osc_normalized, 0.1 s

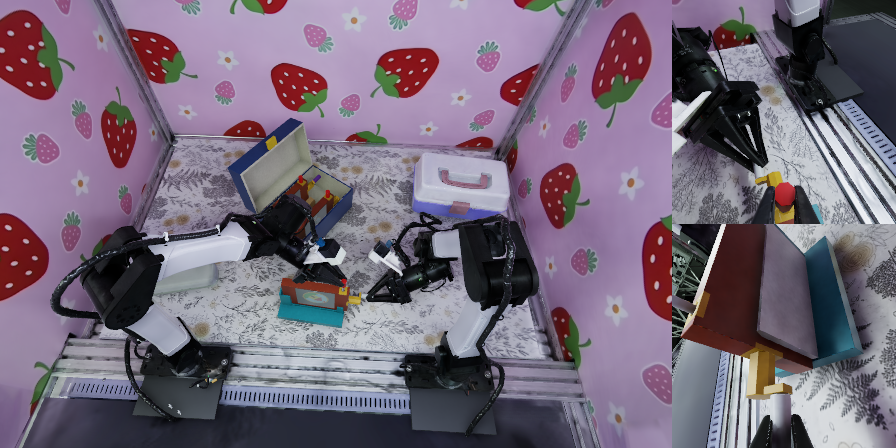R 160 -124 71, -29 87 -40, 71 -9 -70, 12. L 153 -44 170, -34 -84 -43, -93 37 1, 11. Camera -194 -42 911, 56 1 -83, 4 -100 1

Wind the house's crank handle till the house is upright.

[0.000, 0.000, 0.000, -0.001, -0.006, 0.000, 0.83, 0.000, 0.000, -0.030, 0.000, 0.000, 0.000, 1.00]
